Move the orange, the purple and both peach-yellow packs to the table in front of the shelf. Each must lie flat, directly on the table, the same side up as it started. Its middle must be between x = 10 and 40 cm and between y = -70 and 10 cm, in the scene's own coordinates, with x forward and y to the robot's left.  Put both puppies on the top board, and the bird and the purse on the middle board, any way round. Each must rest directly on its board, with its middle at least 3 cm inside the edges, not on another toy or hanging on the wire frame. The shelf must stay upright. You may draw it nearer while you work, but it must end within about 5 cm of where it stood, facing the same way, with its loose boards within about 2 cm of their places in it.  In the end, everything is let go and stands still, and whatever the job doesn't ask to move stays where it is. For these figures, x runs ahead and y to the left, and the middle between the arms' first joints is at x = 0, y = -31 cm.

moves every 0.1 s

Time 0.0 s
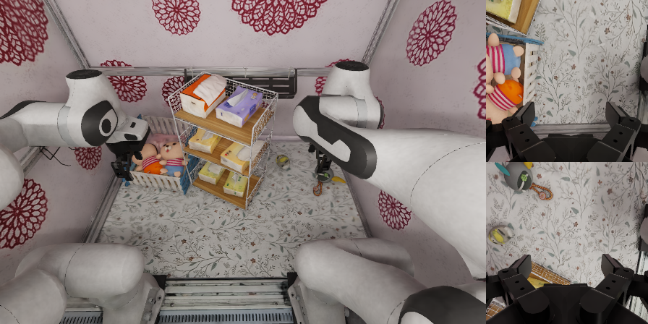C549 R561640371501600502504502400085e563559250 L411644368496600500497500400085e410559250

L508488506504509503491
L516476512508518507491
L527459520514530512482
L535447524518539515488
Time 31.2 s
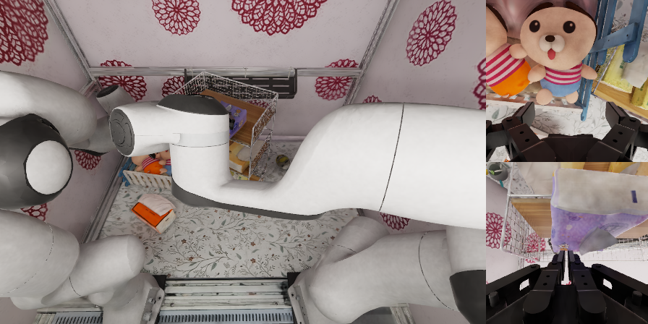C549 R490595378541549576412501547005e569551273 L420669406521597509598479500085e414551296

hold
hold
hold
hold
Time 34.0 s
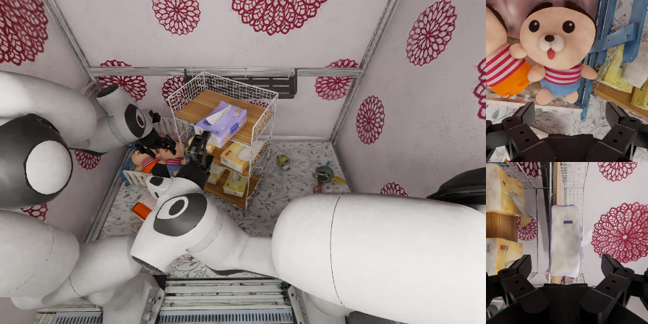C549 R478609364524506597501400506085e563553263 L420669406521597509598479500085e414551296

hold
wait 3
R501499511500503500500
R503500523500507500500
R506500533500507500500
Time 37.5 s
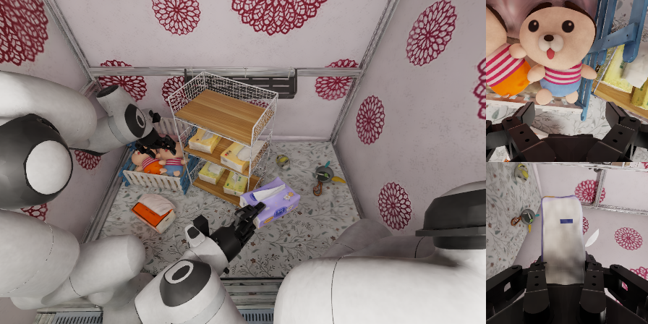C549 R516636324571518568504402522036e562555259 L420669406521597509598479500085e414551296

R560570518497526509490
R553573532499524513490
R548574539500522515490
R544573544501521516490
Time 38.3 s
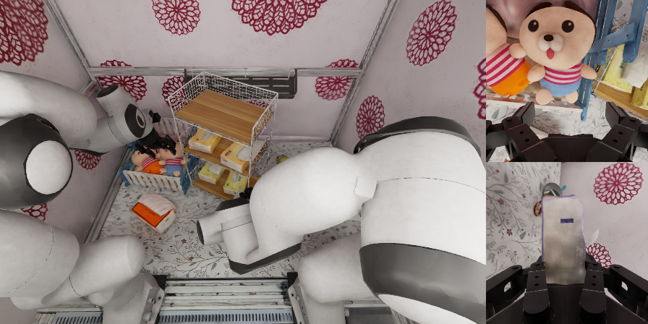C549 R543670348584534543534406508035e548551281 L420669406521597509598479500085e414551296

R530583530500514512490
R522579516498511508490
R514574507497508506490
R506561502497506504490
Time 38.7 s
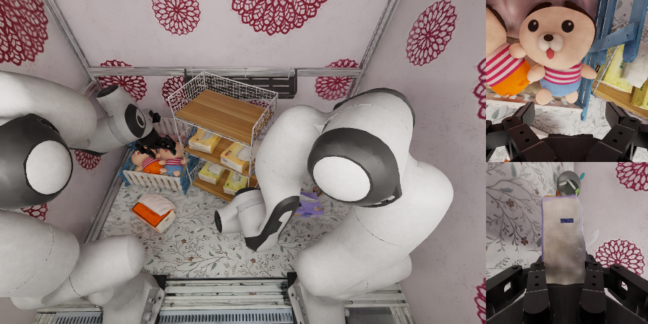C549 R553690356584541536543410503035e545555310 L420669406521597509598479500085e414551296

R502549501497504502490
R499534501498503501490
R498521502
R498513503499502499519
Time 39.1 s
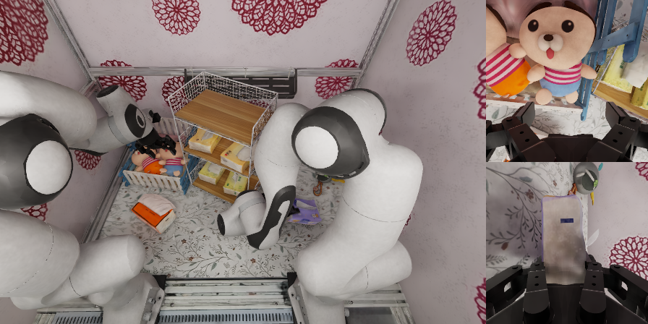C549 R554702355583544533546411504035e544561326 L420669406521597509598479500085e414551296

R498508504500502499519
R499507504500502498539
R500509503500502498532
R496509502500501498535
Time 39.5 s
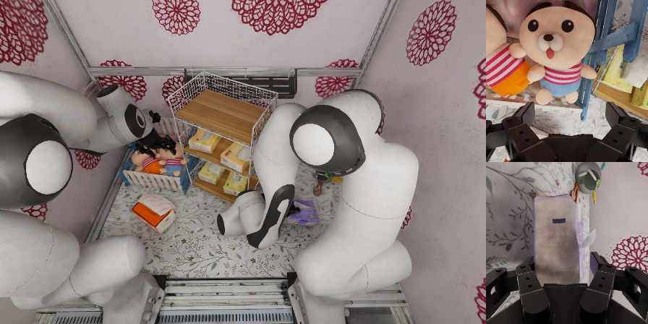C549 R554703355583545533546411503063e543563328 L420669406521597509598479500085e414551296

R493510501500501498526
R480508499500501498518
R470506497500501498509
R463502495
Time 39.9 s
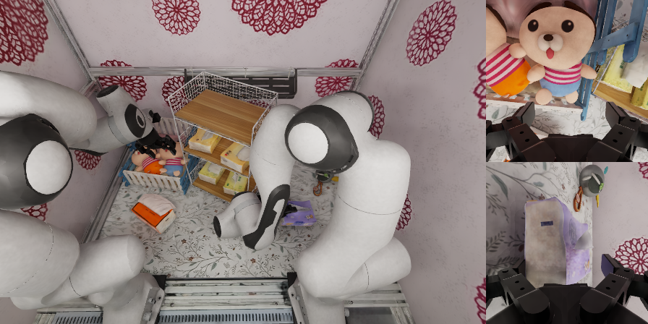C549 R549704355583545535546411503085e541565330 L420669406521597509598479500085e414551296

R461499492499503498500
R468492492499503498500
R477486493498503497500
R487488495498503497500
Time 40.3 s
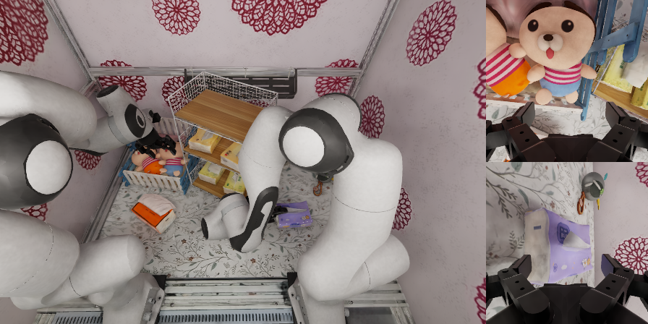C549 R540703354582544535547412502085e538566330 L420669406521597509598479500085e414551296

R494491497497503497500
R498493498497502497500
R499494499497502497500
R499494499497502497500
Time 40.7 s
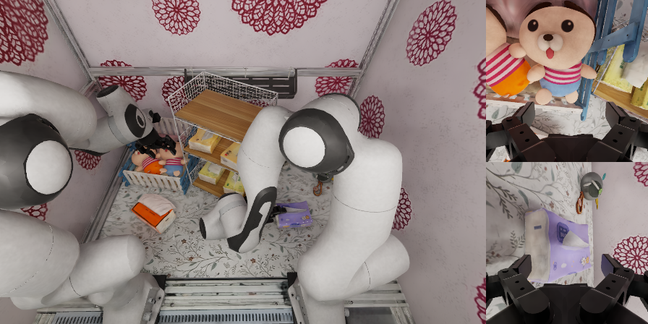C549 R539702353583544534546411501085e538566330 L420669406521597509598479500085e414551296

R499494498497502498500
R498495499497502498500
R498497500
R499498500
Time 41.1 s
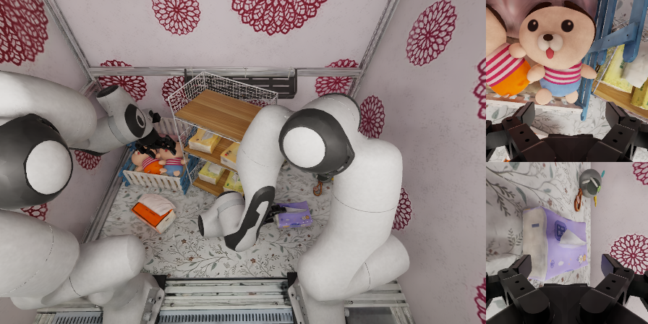C549 R539701353584543532545411503085e538566330 L420669406521597509598479500085e414551296

R499499500
hold
hold
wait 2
R500481501500499500500
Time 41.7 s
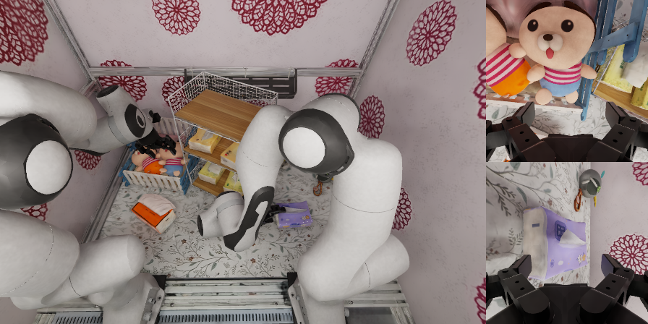C549 R539700353585543531544410503085e538565328 L420669406521597509598479500085e414551296

R498463501
R489438503498494498492
R482420505496489497492
R475410506494484495495
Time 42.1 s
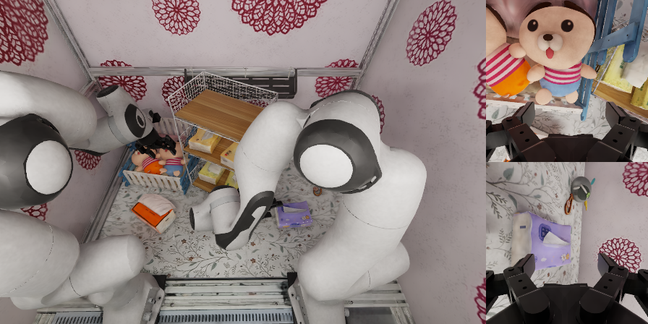C549 R533686353584543532542410510077e540558314 L420669406521597509598479500085e414551296

R471408507493481494500
R469409507492479493490
R467411507491479492490
R463413507491477492493
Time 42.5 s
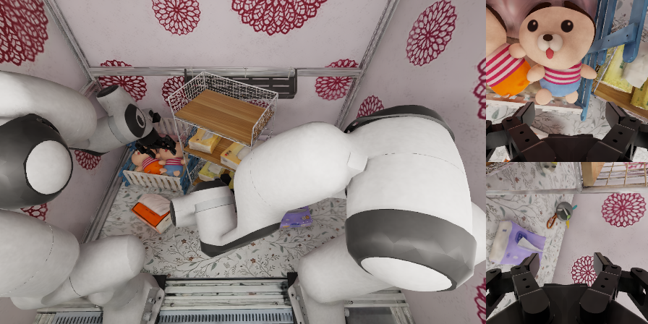C549 R523664355580542543534409525067e546551288 L420669406521597509598479500085e414551296

R459415508490476492500
R452422510490472492492
R447427511489468492492
R441435517489464492485
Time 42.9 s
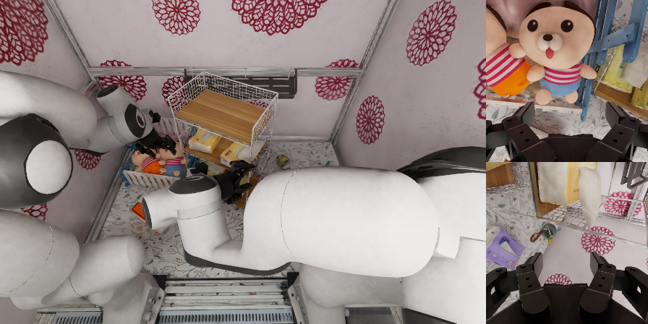C549 R506637357567542561515412544057e555552267 L420669406521597509598479500085e414551296

R436441523489459493490
R436448533491457493483
R437453539493456493490
R439466546493456487480
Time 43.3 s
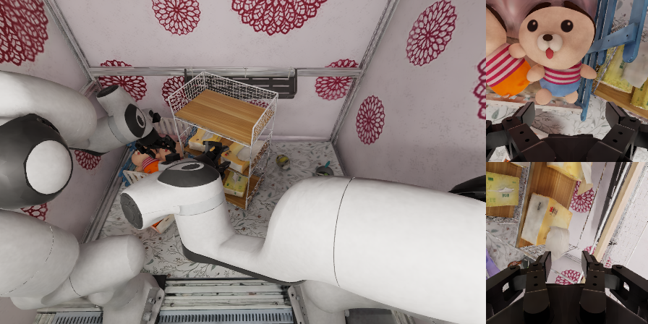C549 R487620365539546580488417554038e562554262 L420669406521597509598479500085e414551296

R439479549494456482488
R441500549494457471479
R442517548494459462488
R444534538496464453477
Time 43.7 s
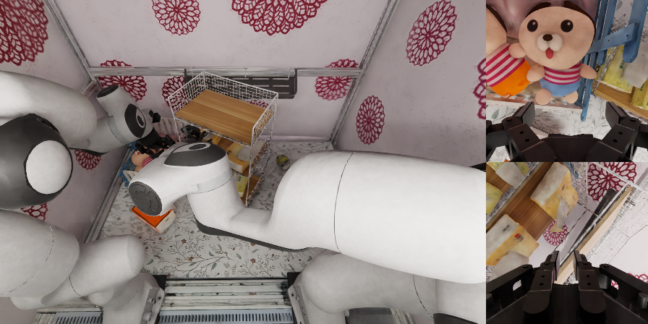C549 R472615377516542589444429543017e561552267 L420669406521597509598479500085e414551296

R444545531497468447484
R445550525499471445487
R446551522501473443494
R457546537501477451500
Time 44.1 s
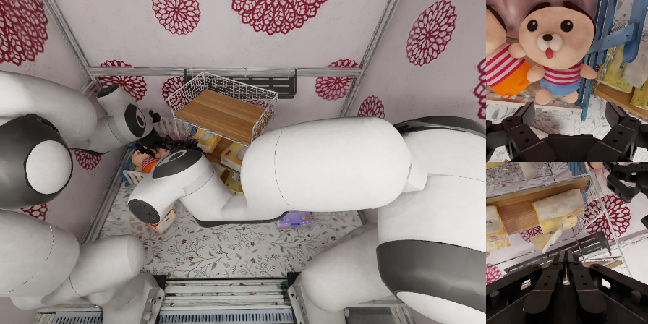C549 R461625382511535593409466523003e552550281 L420669406521597509598479500085e414551296

R468542552501481459500
R485533572500488474500
R498526583499494485497
R503523578499497493497
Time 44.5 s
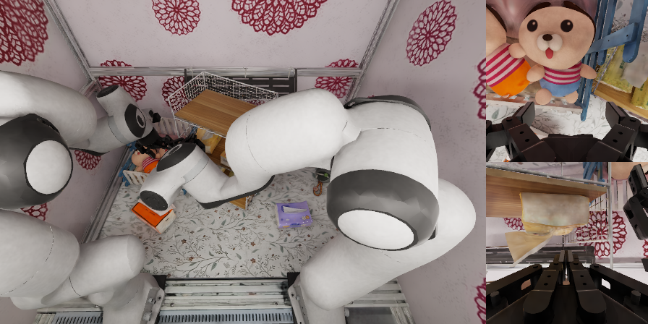C549 R457633401510529595401499510002e544552298 L420669406521597509598479500085e414551296

R502522568498497497497
R497526545498496499500
R492530526497496500500
R490530512497496500500
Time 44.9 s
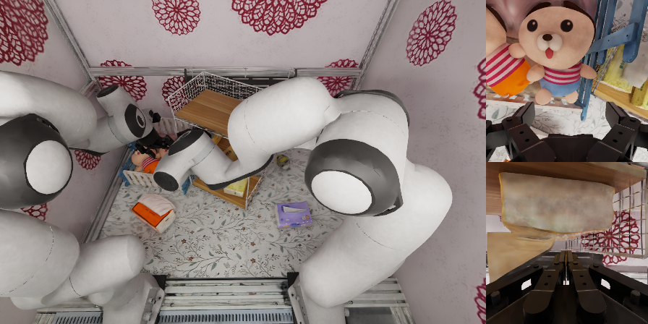C549 R460638414511529595401502511002e542555308 L420669406521597509598479500085e414551296

R489528506498496501499
R492522504499497502499
R495517502499497502499
R509513495499498502499
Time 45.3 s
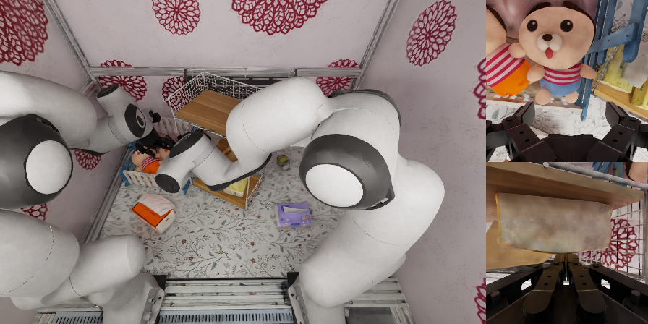C549 R460642414510530595400503509002e541555310 L420669406521597509598479500085e414551296

R522512488500498503499
R519511476500498503499
R514510465499498502499
R500510460499497502499
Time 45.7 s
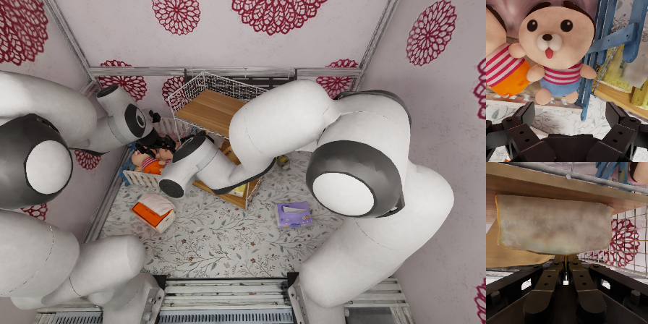C549 R462642410510529595400503509002e542554306 L420669406521597509598479500085e414551296

R488510458498498502499
R484511457498499502499
R486512457
R493510469
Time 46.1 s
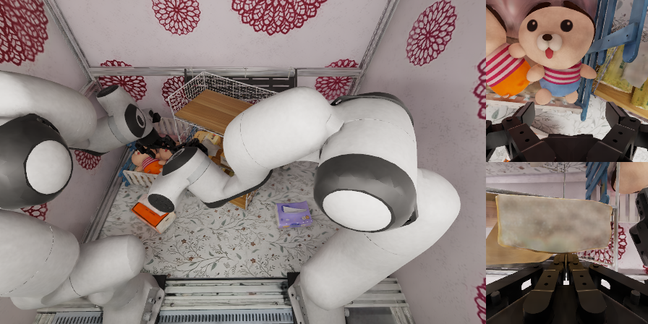C549 R457641399508530595400502508002e542553302 L420669406521597509598479500085e414551296

R499508481
R504497493
R507486500
R507487501
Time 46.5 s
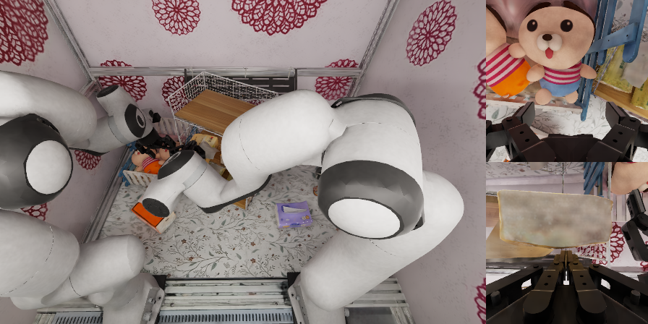C549 R456639396509530595400502509002e542553300 L420669406521597509598479500085e414551296

R505491501
R503499500
R503505500498498500499
R502508500497498500499
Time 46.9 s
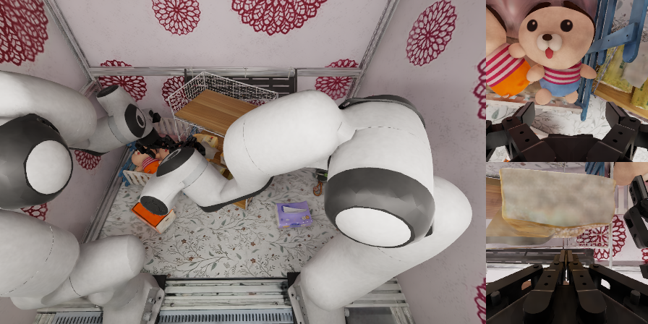C549 R457636396509529595400501509002e543552298 L420669406521597509598479500085e414551296

R502509500497498500499
R503507500
R503505500
R502502500
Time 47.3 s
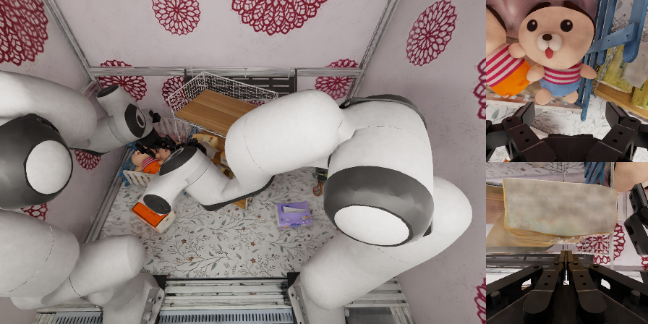C549 R457638396508532595400502508002e544552298 L420669406521597509598479500085e414551296

hold
R500498499
R499498499
hold
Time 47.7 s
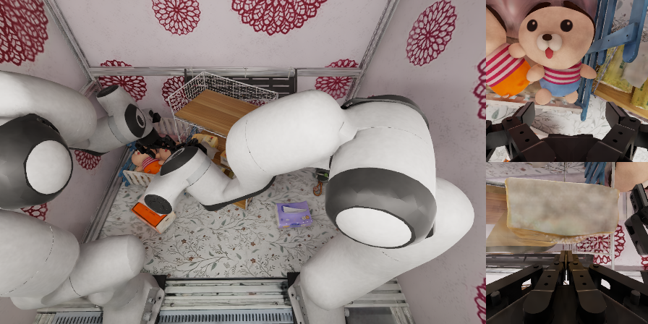C549 R457638396508532595400502508002e544552298 L420669406521597509598479500085e414551296

hold
hold
R494500482502495505499
R489500463503490510499
R485500444505486519499
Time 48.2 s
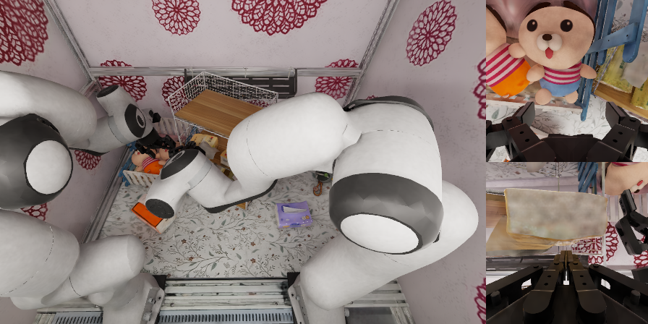C549 R455639392501532595400497502002e545552295 L420669406521597509598479500085e414551296

R485498431507485526499
R494501447507491536518
R502505467505498545518
R509510489501504552536
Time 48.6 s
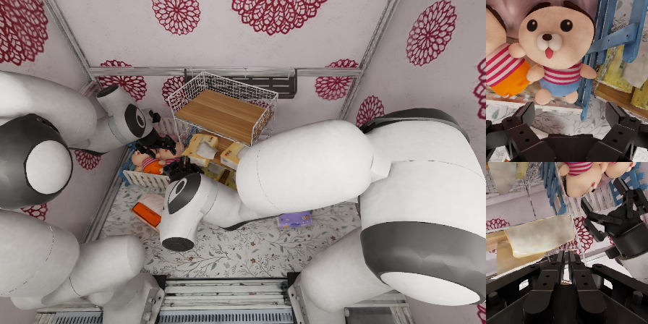C549 R452640376483524596407464493011e549551285 L420669406521597509598479500085e414551296

R510514502499507557532
R509515507498509559540
R507517509498509560533
R504520509498509561540
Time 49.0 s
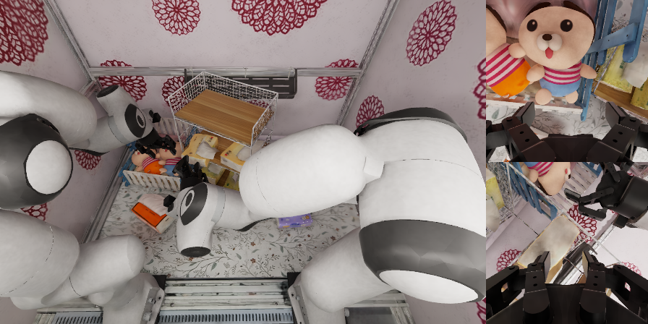C549 R456643377481517597434425500040e548551286 L420669406521597509598479500085e414551296

R502522508498509561534
R499520506498507553536
R497518504498506546528
R494513502499503531519
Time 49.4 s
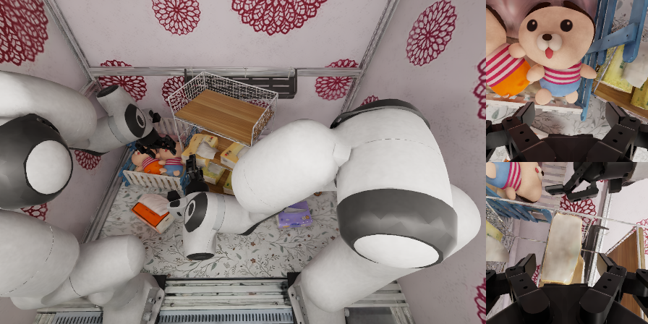C549 R459648379483509598481402506074e544552293 L420669406521597509598479500085e414551296

R492507501501501519511
R491503500501500511500
R491501500502500507500
R491500500502500505500
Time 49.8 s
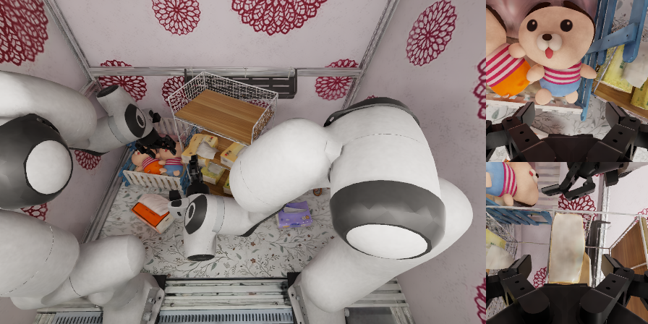C549 R459650379484508598494400507085e543552295 L420669406521597509598479500085e414551296

R491501500502500505500
R491502500501500504500
R493503501
R495502502
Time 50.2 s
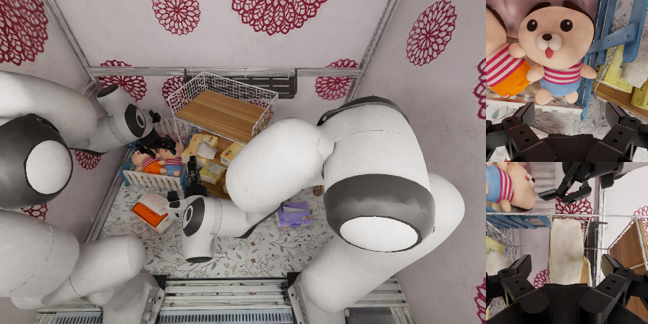C549 R457650379483506598498400505085e541553298 L420669406521597509598479500085e414551296

R498501502
hold
hold
R502498500
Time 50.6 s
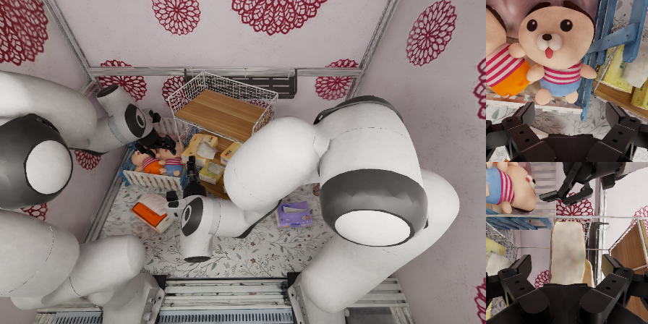C549 R457650379483506598499400506085e540553299 L420669406521597509598479500085e414551296

R502498500
R502498500
R502498500
R502498500
R502498500
R502498500
R497499510500503499500
R492499520500506499500
R490500531500507499500
R489505538499506498500
R490509536498505498500
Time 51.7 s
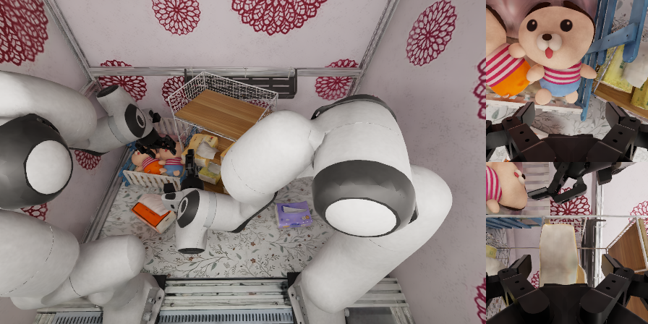C549 R455648386488504599500400504085e539554302 L420669406521597509598479500085e414551296

R492511531498503497500
R493510520499502497460
R493508510499501497460
R493506504499500498460
